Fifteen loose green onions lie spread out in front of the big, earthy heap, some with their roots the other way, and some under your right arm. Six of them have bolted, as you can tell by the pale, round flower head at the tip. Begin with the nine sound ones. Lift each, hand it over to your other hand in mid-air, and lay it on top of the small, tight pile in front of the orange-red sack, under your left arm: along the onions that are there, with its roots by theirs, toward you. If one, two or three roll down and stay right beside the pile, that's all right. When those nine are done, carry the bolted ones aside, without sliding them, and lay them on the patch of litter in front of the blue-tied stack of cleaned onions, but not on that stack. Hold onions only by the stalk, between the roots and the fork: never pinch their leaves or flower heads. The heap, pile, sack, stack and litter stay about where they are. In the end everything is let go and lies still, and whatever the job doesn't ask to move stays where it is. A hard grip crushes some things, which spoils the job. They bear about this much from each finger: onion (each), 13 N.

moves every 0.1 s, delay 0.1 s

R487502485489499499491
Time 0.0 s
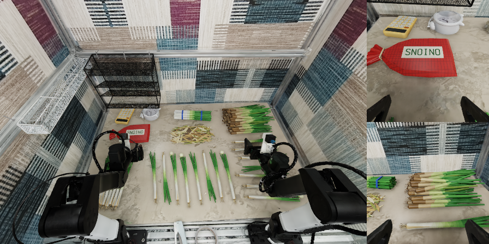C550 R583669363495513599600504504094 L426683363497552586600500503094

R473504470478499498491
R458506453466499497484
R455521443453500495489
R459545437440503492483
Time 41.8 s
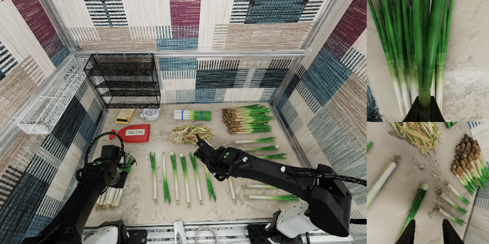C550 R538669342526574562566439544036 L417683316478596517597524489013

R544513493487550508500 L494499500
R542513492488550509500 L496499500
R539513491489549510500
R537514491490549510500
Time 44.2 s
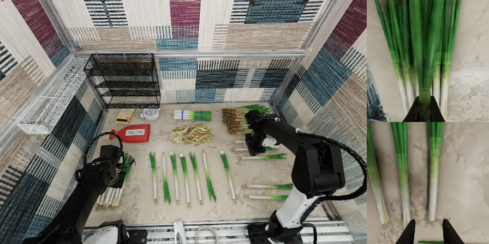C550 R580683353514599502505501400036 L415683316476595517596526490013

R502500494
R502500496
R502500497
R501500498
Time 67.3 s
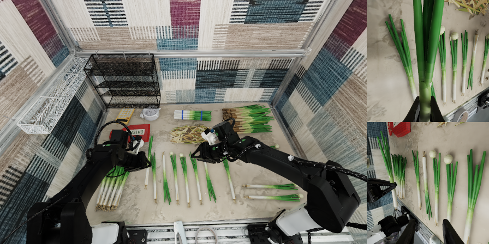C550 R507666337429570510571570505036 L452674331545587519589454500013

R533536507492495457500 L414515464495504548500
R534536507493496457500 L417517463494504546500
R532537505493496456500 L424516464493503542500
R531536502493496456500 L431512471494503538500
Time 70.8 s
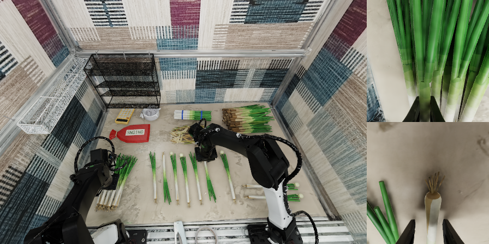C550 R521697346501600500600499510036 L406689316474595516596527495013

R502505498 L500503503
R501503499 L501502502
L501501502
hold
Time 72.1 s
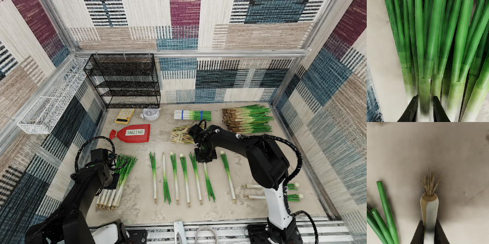C550 R520698345500600500600500510013 L406690317475595516596526495021

R499457496500497498500 L509474501
R496440496500494497500 L513465505
R492438498504481493500 L524466507501499496500
R494446496505469488500 L531472505500498491500
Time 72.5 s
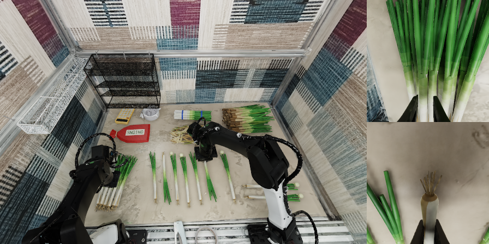C550 R520691345504600499599497512013 L409684318476596517596526493021

R500459491506459482500 L538481503498498483500
R503467490507455479500 L543487503497499477500
R503471493510453478500 L546491504497500472505
R501471497513452479500 L549491506497501470505
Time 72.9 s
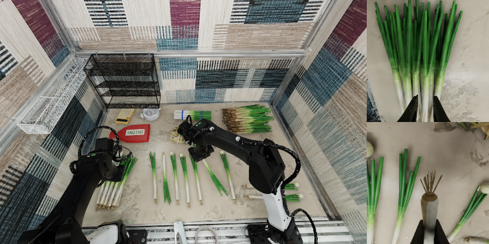C550 R517681342516598509587481546013 L419678321490598517599512492022

R498469499516452482500 L551490507497501468505
R496467499519452485500 L553488508497502468500
R491464501522452490500 L553487508497502468500
R485462504524452494500 L554486508498502467500
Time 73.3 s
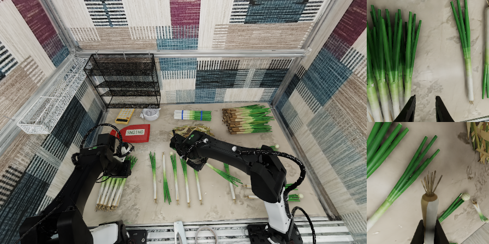C550 R517679338527592529551461577013 L432677324518597514598483491027

R480464505526452497500 L553485509497502467500
R475466506527452500500 L553484510497502467500
R471468506528452503500 L554483511497503467505
R467468506528452507500 L553481511498502466505
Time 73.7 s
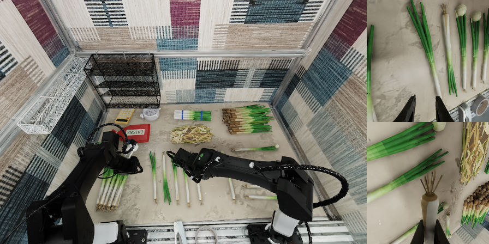C550 R516677334513583554507445583013 L446676326546589509589455490029

R462466506529452511500 L553480513498502466500
R458464505529452514500 L552479514498502466500
R454462502528451518500 L552479515498502466500
R451460499527450522500 L551478515498502466500
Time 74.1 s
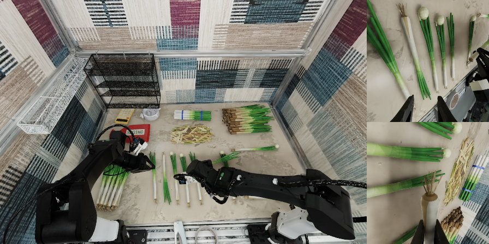C550 R514678331483572567473431567013 L460674328570572504572431491032

R450457498525449525500 L550477515498502466500
R451454498525449528500 L550478513497502465500
R450450494524448532500 L548480511496502471500
R451448489523447534500 L546482510496501477500
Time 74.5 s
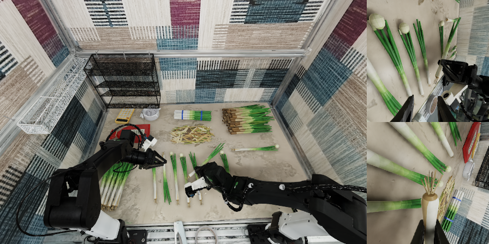C550 R508681330445559559459420543013 L474671333587549502549413492032

R453450484520446535500 L541481511498501484500
R456452480519445536500 L537483511499500489500
R466453481517458529500 L524486509499500493500
R475453483515471523500 L514490506499500495500
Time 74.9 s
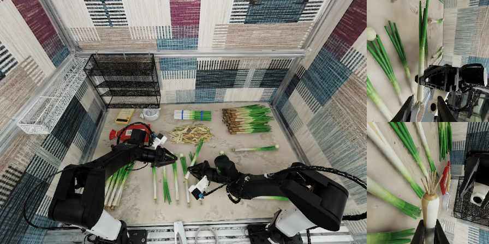C550 R499680328414539532467408522013 L486667335593537500537407493032

R481450489515482518500 L506494502498500496500
R485458495513488514500 L504495501498500496500
R489466499511492511500 L503496499499501497500
R491469501509495509500 L503497498499501497500
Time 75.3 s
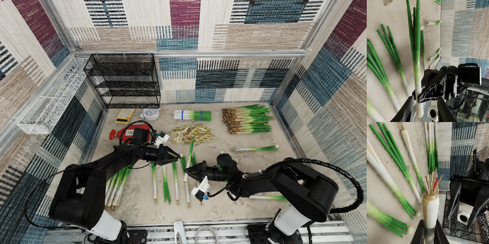C550 R496675325406527519475404512013 L488666337593536501536407494032

R492474503508497507500 L503498497499501498500
R494480504506499505500 L502499497
R497486503504500503500 L501499498
R500492502
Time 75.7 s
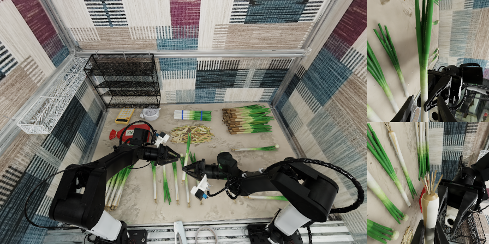C550 R494670325404521516480402505013 L488666336594534500534406495032

R501496501
hold
R500502501
R500503501
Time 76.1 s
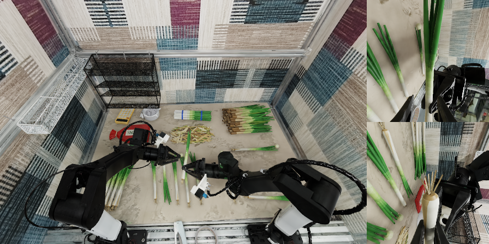C550 R494668325403519517482402503013 L489666336594534500534406495032

R500503501
R500503501
R500503501
R500502501
R500503501
R500503501
R501503500
R501503500
R500502500
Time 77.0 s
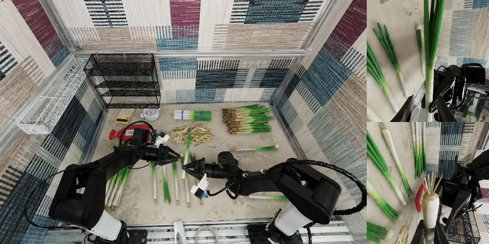C550 R494668326403519517481402503013 L489666336594534500534406495032

R500502500
hold
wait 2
L507500501
L513501503
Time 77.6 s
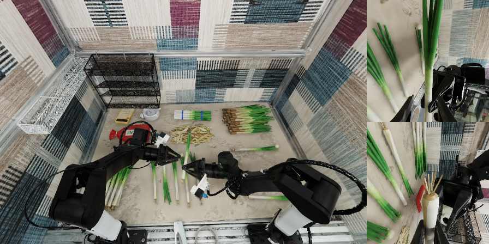C550 R494668326403519517481402504013 L489666336594534500534406495032

L522504504
L526507507
L523509509
L518510511500497501500
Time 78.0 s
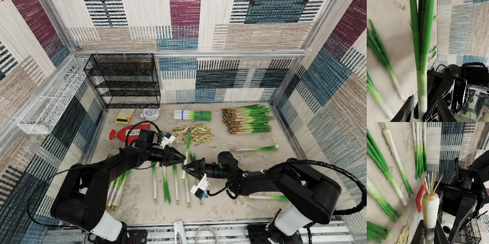C550 R494668326403519517481402504013 L496666334594533497533406493032

L509509512499496501500
L503508511499496501500
L500507509499497501500
L500507507
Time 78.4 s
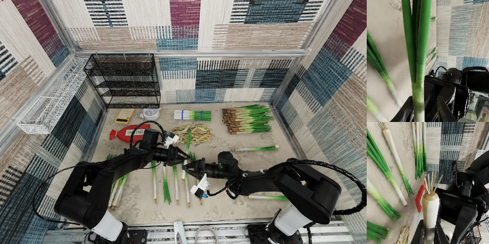C550 R494668326403519517481402504013 L499666335595533498532406493032

L499508506499498501490
L500508506499498501490
L499507505499498501483
L500503503500499501488
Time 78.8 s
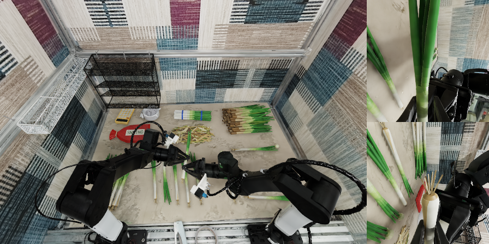C550 R494668326403519517481402504013 L499668336594533499533406495020

L500501502501499501494
hold
R501501499499499500524
R501501499500499500524
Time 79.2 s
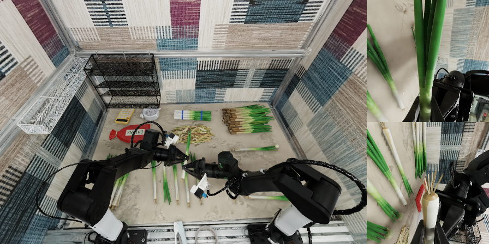C550 R494668326403519518481402504018 L499668337594534500534406495013

R512500497499504498513 L491496500
R522498494499509495500 L481492499
R527499494496522489500 L466491495502500510500
R525500495494533484500 L453488492504500518500
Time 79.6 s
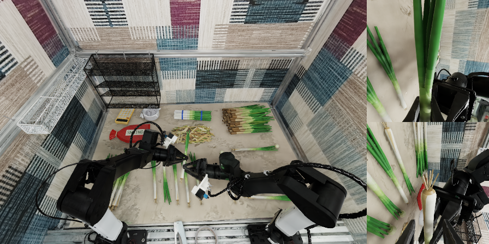C550 R496667325405521522479402505036 L496670337593536501536407497013

R521508496489540481500 L442487485507501529500
R525522500484546477500 L432493478507502536500
R530529507481551476500 L425507468504502542500
R532523510481554477500 L421517462501502546500
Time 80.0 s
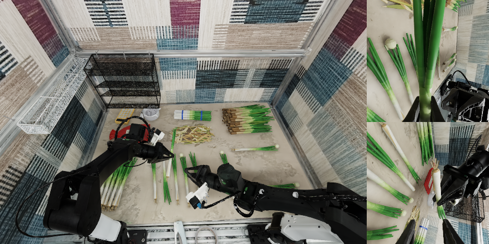C550 R498665319419536545470407520036 L479667338581558509559420491013

R534517508481555481500 L420521460500502547500
R536518506481555482500 L419518463501502548500
R537523501479554484500 L417518464501501548500
R539525497478553485500 L416520463500500548500
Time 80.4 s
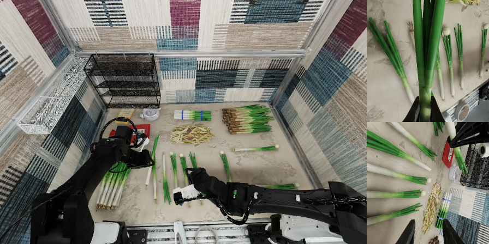C550 R499666319452558565473419552036 L456672331548587514588454490013

R540522493478552489500 L417520464499499548500
R539518490479551492500 L418517467499499547500
R538517487479550495500 L425513472499499543500
R536515485478549497500 L430509477500499539500
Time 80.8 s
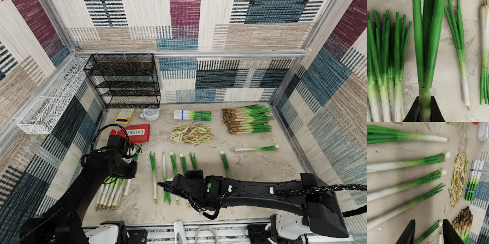C550 R502671318487576563500436577036 L433680322505599516600496492013

R533515483478548500500 L441505484500500529500
R531515483478548503500 L450501488501501520500
R529515484479549505500 L467497493501501512500
R526514484480548507500 L482496496501503507500
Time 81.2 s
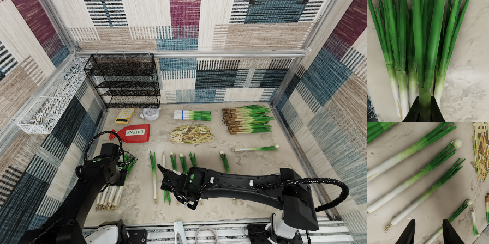C550 R505675314507588547540455580036 L416683317480597516598521494013

R522513483481547510500 L493495497500503504500
R518513483483547512500 L496496496500502503500
R515513484485547515500 L496497495
R514513484488547516500 L496497495
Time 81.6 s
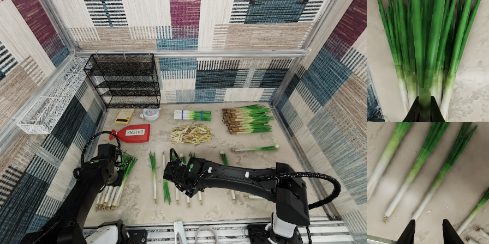C550 R507679312510596526578476558036 L414683318477596517597524492013

R514514484491544516500 L497497495
R509509486494541518500 L498499496
R505502491497529514500 L499500496
R502498496499518509500 L500501496
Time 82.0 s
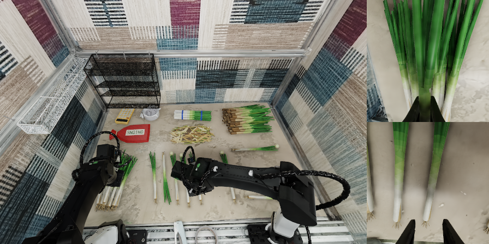C550 R510684307504599514597493522036 L413682318475595518596526492013

R502496499500509504500 L501501497
R506497499500505501500 L501501498
R509497498
R510497498
